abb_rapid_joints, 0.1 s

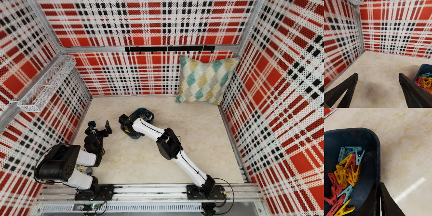R joints 53 147 135 -72 35 90, 387 50 58, 51 -28 -82, -60 -79 -10, 5. L joints -1 89 11 76 -14 -2, 365 332 149, 98 21 -5, 21 -98 3, 87. Camera -124 -75 889, 64 0 -77, 0 -100 -1
T_ROB_R: MoveAbsJ [53.4,147.2,135.1,-72.1,35.2,90.2], vmax, fine, tool0;
T_ROB_R: g_MoveTo 5.3;
T_ROB_L: MoveAbsJ [-1.3,88.9,10.7,75.9,-13.7,-1.9], vmax, fine, tool0;
T_ROB_L: g_MoveTo 86.8;

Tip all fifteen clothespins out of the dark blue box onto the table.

T_ROB_R: MoveAbsJ [52.2,136.0,120.2,-62.4,34.3,83.1], vmax, fine, tool0;
T_ROB_R: g_MoveTo 0.0;
